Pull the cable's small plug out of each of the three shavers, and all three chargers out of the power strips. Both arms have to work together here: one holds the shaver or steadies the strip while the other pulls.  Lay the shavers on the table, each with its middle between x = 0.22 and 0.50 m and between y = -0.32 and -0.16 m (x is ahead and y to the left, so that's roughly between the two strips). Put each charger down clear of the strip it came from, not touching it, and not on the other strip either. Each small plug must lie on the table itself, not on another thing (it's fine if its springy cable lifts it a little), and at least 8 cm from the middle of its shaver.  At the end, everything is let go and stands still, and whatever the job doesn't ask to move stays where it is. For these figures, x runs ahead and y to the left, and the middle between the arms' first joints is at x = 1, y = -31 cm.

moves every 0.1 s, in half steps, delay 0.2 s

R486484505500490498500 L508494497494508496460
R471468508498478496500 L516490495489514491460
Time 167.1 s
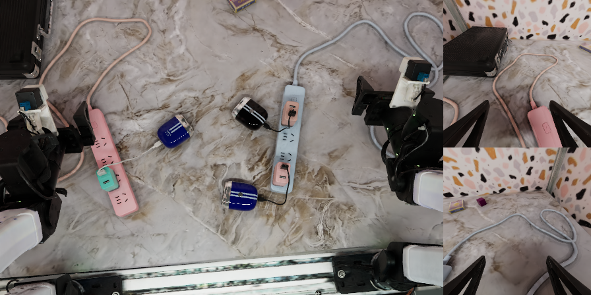C576 R585686333499540592600507498094 L422685319496543590600496506094

R455442517498466494500 L528478494481524487460
R442420524503456492500 L534464498479530483474
R451440519501462492500 L530470498483528485483
R441456508495456492500 L537482486475532482500
R432464503489452489500 L544490479469536480500
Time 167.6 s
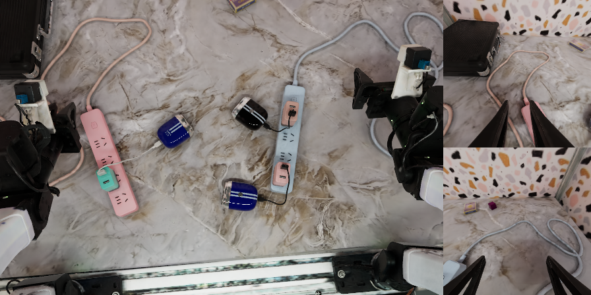C576 R579676337486538591599504514094 L425681319509550586599489496029

R442466502493460491500 L535486484475528484500
R432456501499456492500 L539474485477532482500
R424462495497452492500 L544476479473534480500
R408464492497444490500 L548470477471540478500
R400462491499440490500 L550470477468542476500
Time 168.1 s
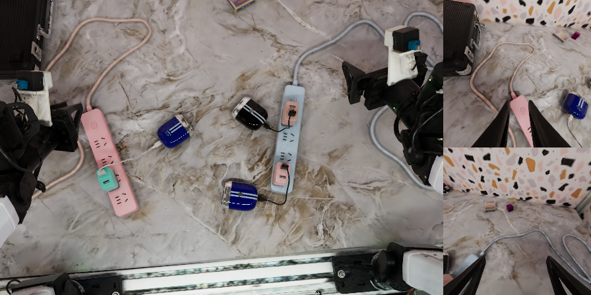C576 R569671338466544583593501537094 L431679317528562573596478482029

R397480483497440490500 L552480469464542473500
R395496477493442489500 L554486466462542473500
R421506477493456491500 L544490467471534478500
R421506477495456492500 L544488465471532478500
R419502478497454492500 L546482465472534476500
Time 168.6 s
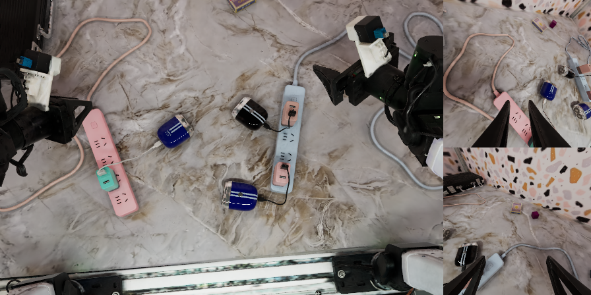C576 R551666337443547567575497566094 L439674316550569553586462467029

R429496485498460494500 L540480475477530478500
R423494481500458494500 L542476475477532478500
R419496478498456494500 L548478467474534476500
R429496481498462494500 L542478473477528478500
R425498479498458494500 L546478469476530476500
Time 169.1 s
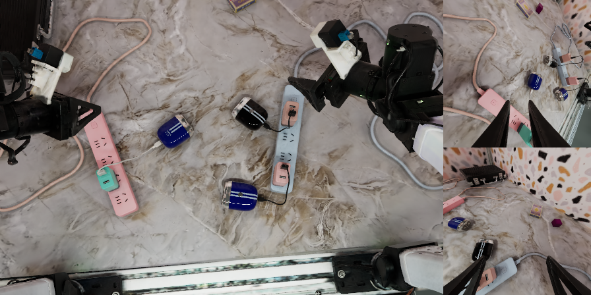C576 R538667334432552552558495581094 L443673313564570533576449460029

R423500477496456494500 L550474465472534474500
R433500479496462496500 L544474473476528476500
R426500475496458494500 L546474469474530476500
R422500471496456494500 L547472463472530474500
R432498475496460496500 L540472469474526476500
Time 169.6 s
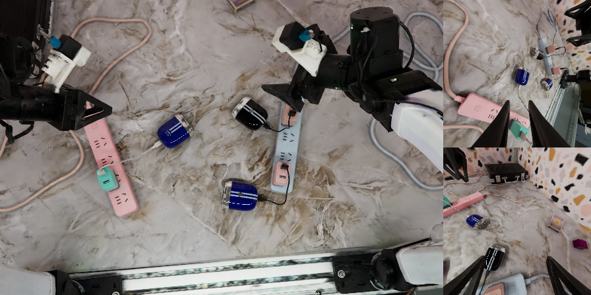C576 R524667332424555535538494592094 L450671312574566513564438455029

R428500473494458496500 L530476472481516481500
R426504469492456493500 L520478473487508485500
R438502474494462496500 L515478481491504487500
R430508463494456494500 L513480485493502489500
R431514457492452493500 L513480489493502489500
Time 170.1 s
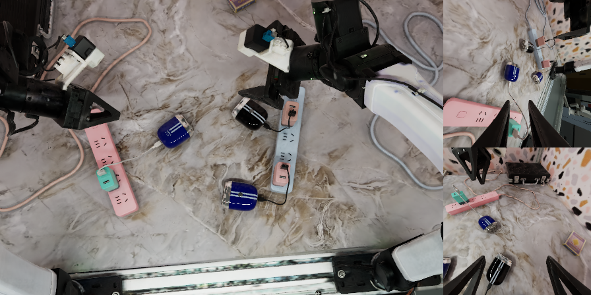C576 R509667330421559516514493599094 L453670309578563500556430455029

R446512468492462495500 L511484491495502492500
R445524458490458493500 L506488494496502494500
R445532450488454493500 L504496496
R437544450491446491500
R436556440489442491500
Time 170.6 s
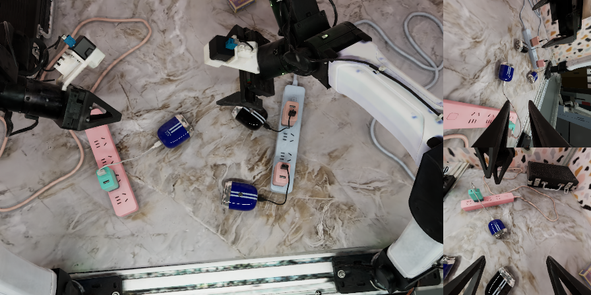C576 R498669327422563497491494599094 L455667308581559498552427456029

R462544443488456493500
R476544446488460495500
R481538449488462495500
R475538454490462497500
R485532461488472497500
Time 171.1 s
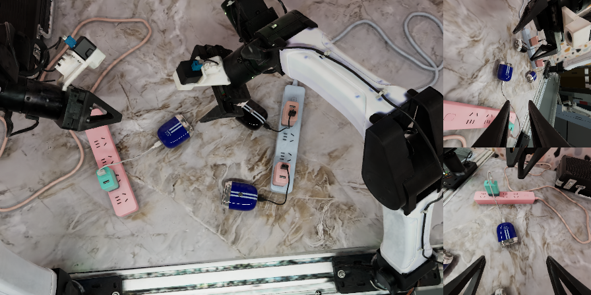C576 R488679320430567475464496593094 L455667308581558497552426456029

R487530455486474497500
R489522459486478497500
R486518465488478499500
R488518465488480499500
R490518465488482499500
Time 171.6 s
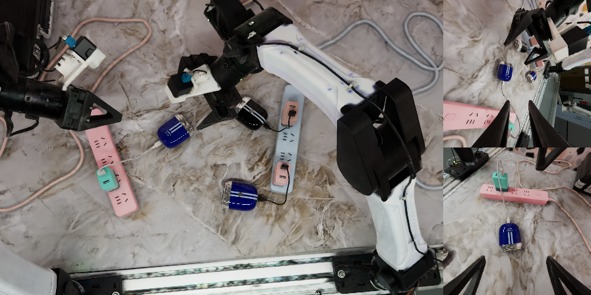C576 R484685318436569466451497587094 L455667308581558497551426456029

R492516465486484499500
R494516468486486499500
R492516469486486497500
R494512472486488497500
R498508474486492499500
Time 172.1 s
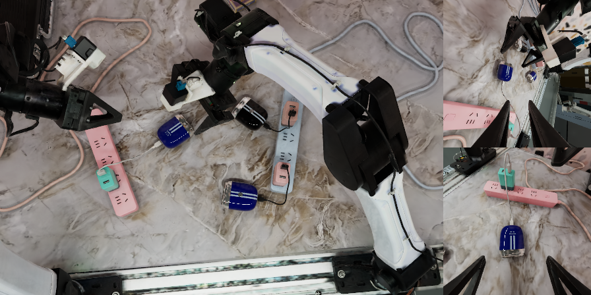C576 R482688316439569461444498583094 L455668308581558497551426456029

R502504474486494499500
R504504476486496499500
R504504476486496499500
R504504476486496499500
R501504480488498499500
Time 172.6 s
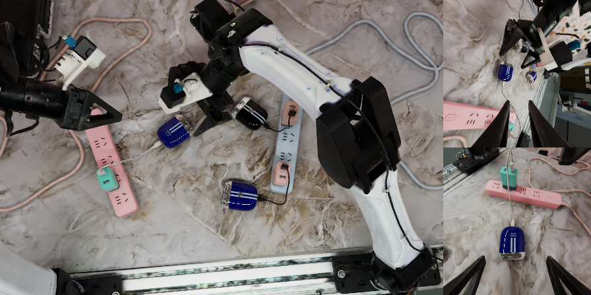C576 R482688315440569459442498581094 L455668308581558497552426456029

R501504486492498499500
R499500492
R498498496
hold
hold
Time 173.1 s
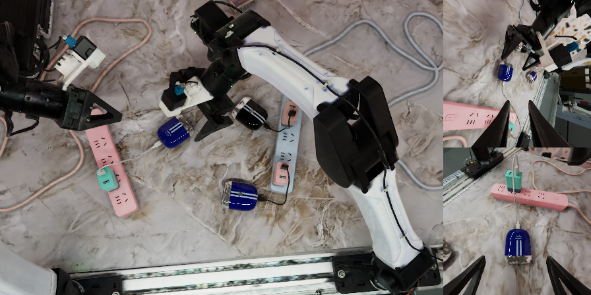C576 R482689312441567455441503581094 L455668308581558497552426456029

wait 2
R484522499
R468544494500498500500
R459560489
R459564487
R465550488
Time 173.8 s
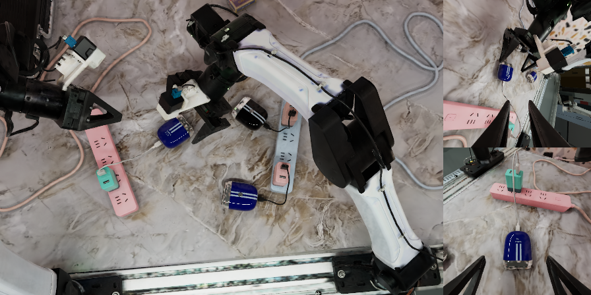C576 R479694310443567453439503579094 L455668308581559497552427456029

R473542488
R486530495
R494520500
R498510506
R502508504
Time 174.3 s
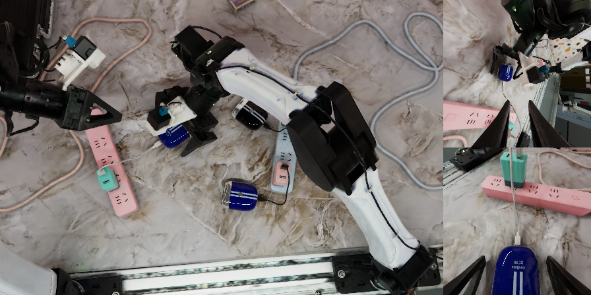C576 R474701307442567453438502579094 L455668308581559497552427456029

R504508502
R504510502
R504506502
hold
R502500502502500498460
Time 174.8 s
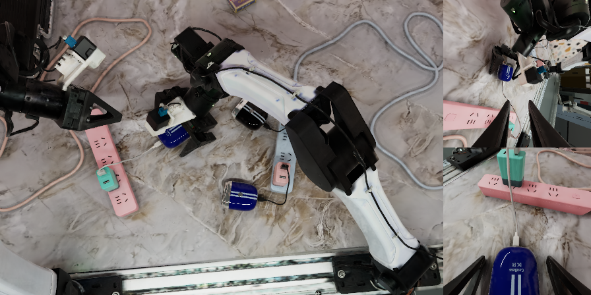C576 R473702307442567453439503579094 L455668308581559497552427456029

R502500500502500498460
R502500500502500498460
R502500500500500498460
R502500500500500498460
R502500500502500498460
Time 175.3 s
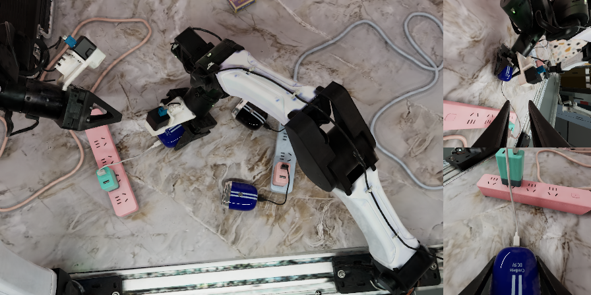C576 R473702307442567454440503580057 L455668308581559497552427456029

R502474500500502502490 L510520503500508500500
R504448500498506504490 L520538507500518500500
R502442504495510510490 L524558508500524500500
R498436506493514514490 L520560505502524500500
R491432513495516520490 L512552501504520500500
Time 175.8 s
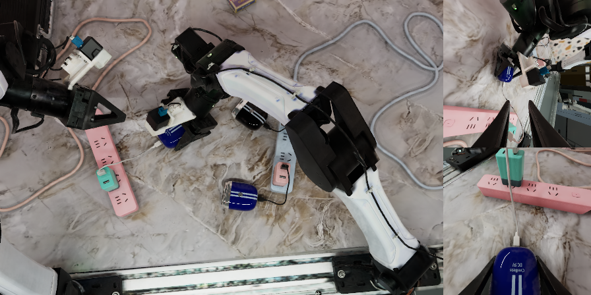C576 R474702306442567453441505581057 L458673309581558491549426454029

R485428519496514524490 L508538503506518500500
R483426521500512526490 L508530505508516501500
R481426519502508526490 L506522502506512500500
R481426519500510526490 L504514498504508500500
R478426523500510528490 L500506498504504500500
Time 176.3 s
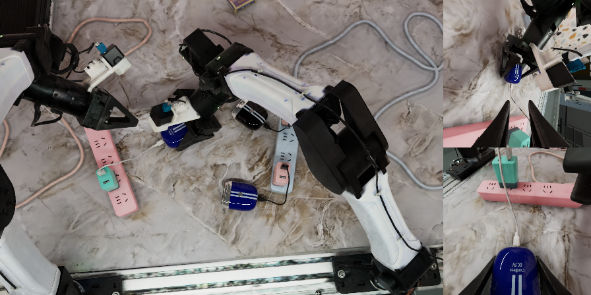C576 R475700307437564456448508585057 L460681310579559483544426449029

R478426527498512530490
R478424529500512530490
R478422529500512532490
R478424525502510528490
R481426521504504526490
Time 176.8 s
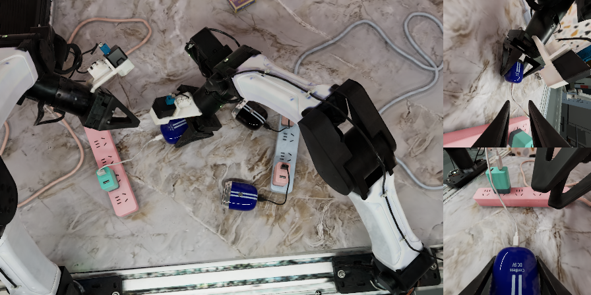C576 R475699309430559459455510589057 L460682310579559483543427448029

R481428517504502524490
R483432513506500522490
R485434511507498520490
R487434511507498519490
R489440509507498517490
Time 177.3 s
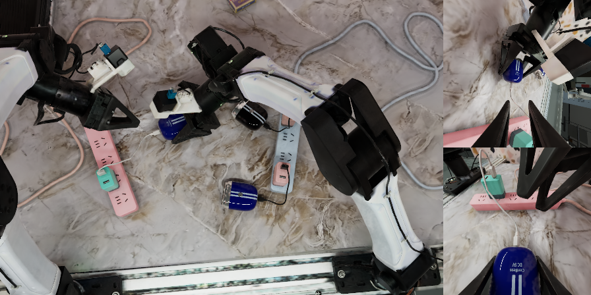C576 R474697310427555461458509590057 L460682310579559483543427447029

R491458509505498512490
R494478506503498508490
R496498504
R498506502
R498506502
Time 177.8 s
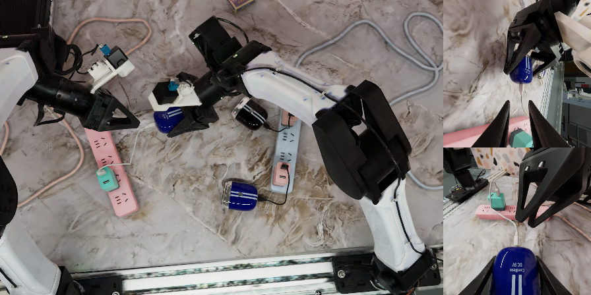C576 R472689312423550461457503590057 L460682309579559482543427447029

R498508500
R500510500
R500510500
R500510498
R500510498
R502510498
R502510498
R500510498
R500510498
R500510498
R502510500
R502510500
R502510500
R500508498
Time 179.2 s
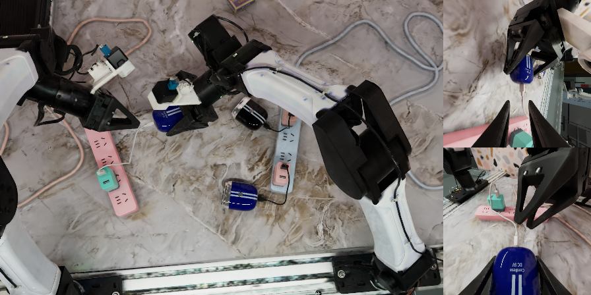C576 R472689312423550461457503590057 L460682309579559482543427447029

R502504500
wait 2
L512508495498502500500
L521516491
L527520492498502502500
L526518496
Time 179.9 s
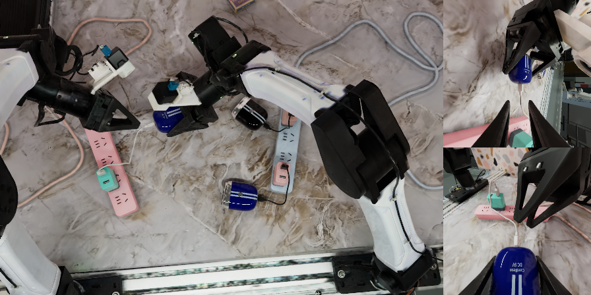C576 R472689312423550461457503590057 L461683308579559481543426448029

L518510505
L514508507
L513506509
L516506507
L518506505
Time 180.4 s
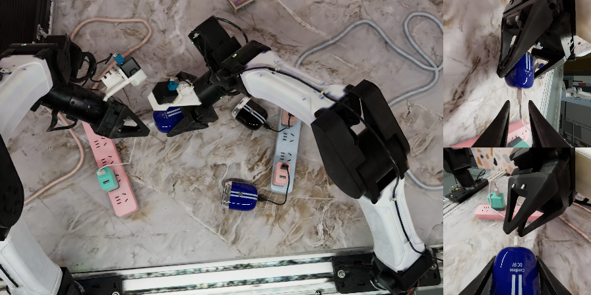C576 R472689312423550461457503590057 L464687306578559479543426449029

L518506505
L514502507
L509496511506500498500
L507494513506500498500
L505492510506500498500
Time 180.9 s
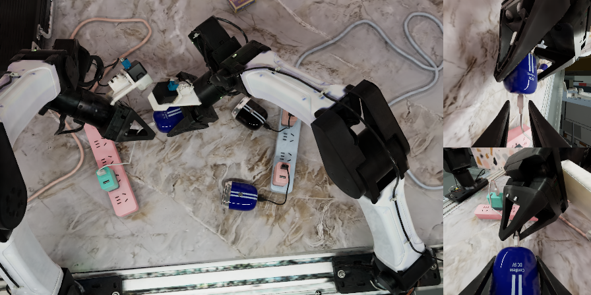C576 R472690312423551461457503590057 L467689305577560479543426449029

L505492510506500498500
L505492512506500498500
L505492510506500498472
L503492510504498498472
L503492510504498498490
L501494510504500498493
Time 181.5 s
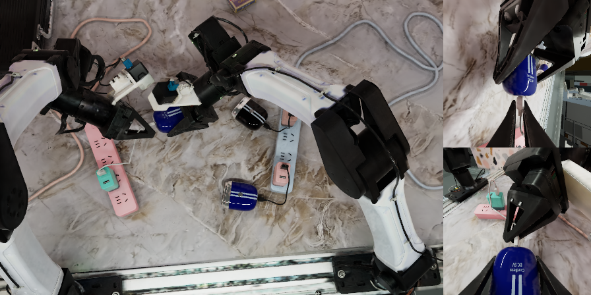C576 R472690312423551462457503590057 L467689306577560479543426449008

L501494510504500498493
L501494508504500498493
L502494506
L502494504
L502494504
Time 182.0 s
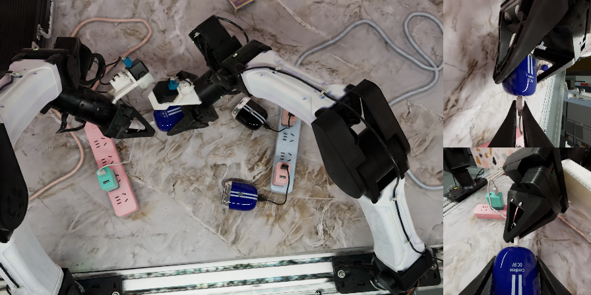C576 R472690313423551462457502590057 L467689306577561479544427448008

L502496504
L502496502
L502496502
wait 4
R506504500 L492496497
R512504503 L484492493
R516506505 L479490489
R520508503 L471488484
R524510506 L463488481
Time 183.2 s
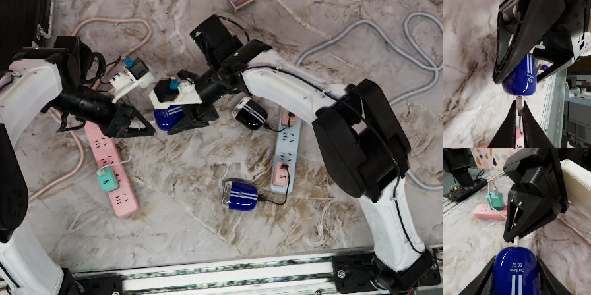C576 R472689313422550462457502590057 L467688306577561479543427446008

R529514510 L455488479
R539522539499510488490 L468500476499498508493
R550530564499518480490 L480512473503500516493
R562538590500528474490 L490524469504502524493
R570550615502534470490 L499540462502504532493
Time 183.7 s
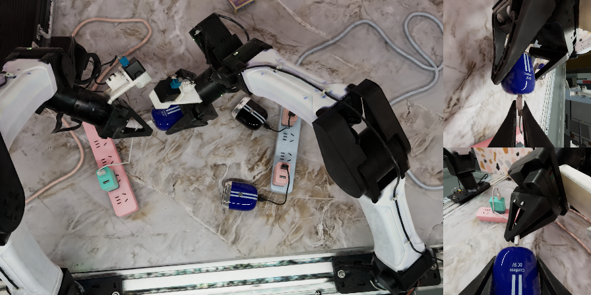C576 R472686313421547460454499589057 L466685306578560482540430441008

R571560629506538468490 L501552450493504538493
R566560645512540469490 L506556440489504537493
R544536619512532477490 L511562453493504540493
R522514594511524483490 L502564464497502540493
R506504563509516489490 L490560475496498536493
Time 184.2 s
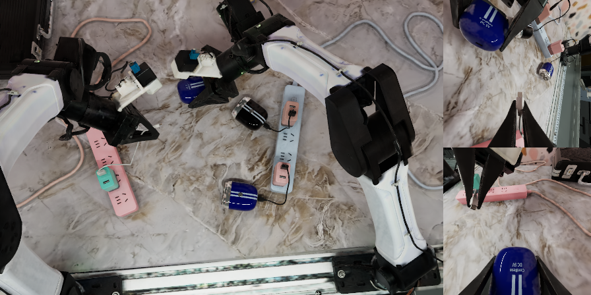C576 R486694333424560476474506596057 L471686303570570485545441433008

R508510557507516490490 L485558479496498534493
R510516553505516490490 L485556479496498532493
R512518555507516490490 L486554475496498532493
R512516555507516492490 L486550473496498530493
R509516547506512496490 L482546477494496526493
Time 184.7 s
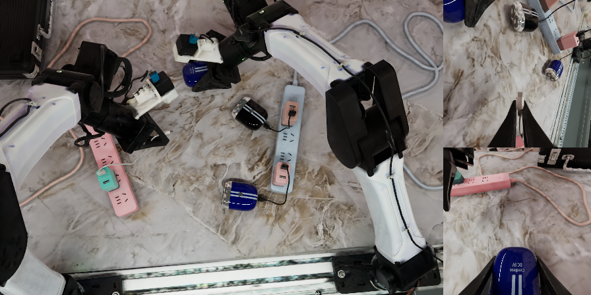C576 R486696340427566482481506598057 L475690301563577487549448430008

R503516538506508498490 L477542480493496522493
R500518530506506500490 L475542482491496521493
R498518528508506501490 L475540480491496519493
R498516528508506503490 L475540480491496519493
R498516528508504503490 L475540480491496519493
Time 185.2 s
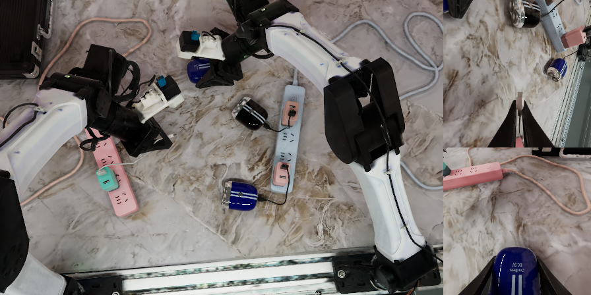C576 R488699343428568484484507598057 L475690301560579488550450429008

R498516526506504502490 L479536483491496517493
R500516524506504500490 L485526489493498512493
R498510524508504503490 L490518493495500508516
R498504526508504503490 L494514496498500504516
R498502526508504503490 L496510496496500502513
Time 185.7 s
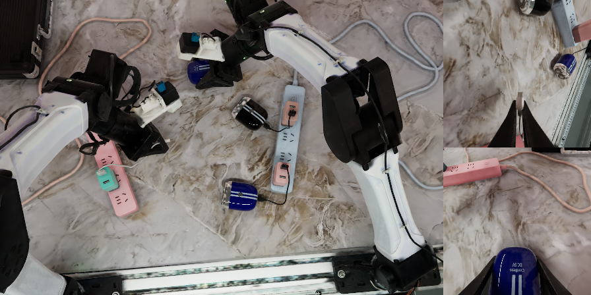C576 R488701343429568484484507598057 L473694299555583487555453431011

R498502524508504503490 L498508496
R498502524508504503490 L500504498
R499500520506504502490
R497498512504502502537
R498496506502502500537
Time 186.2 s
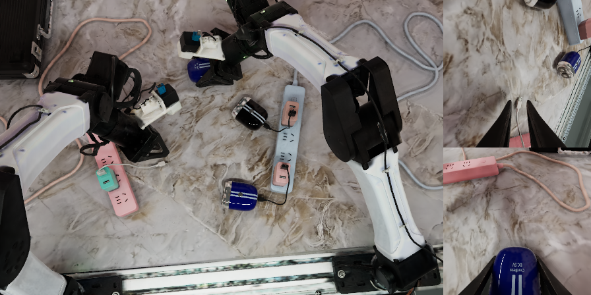C576 R488702345428568486485504599057 L472696299554583486556452432023

R498496502502500500531
hold
hold
hold
hold
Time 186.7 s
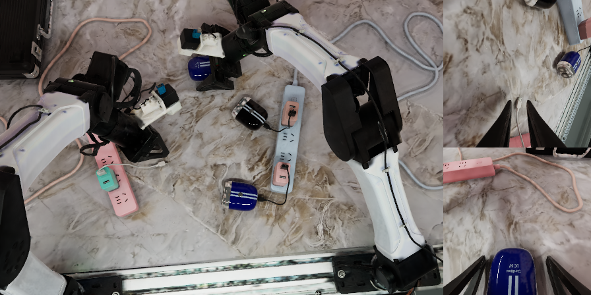C576 R488701346427568488486503599093 L472695298554583485556452432023

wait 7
R506470498
R512442501
R512438503
R516414495508502501500
R523400482512504501500
R528386472516504501500
